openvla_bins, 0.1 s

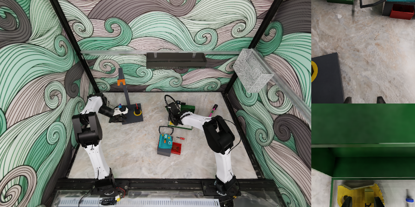R 147 96 1004, 12 3 99, 98 16 -12, 26. L -203 106 894, 74 45 50, -5 77 -63, 29. Camera 879, 0 -64 -77

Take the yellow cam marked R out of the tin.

128 128 128 128 128 128 72 128 128 128 128 128 128 82
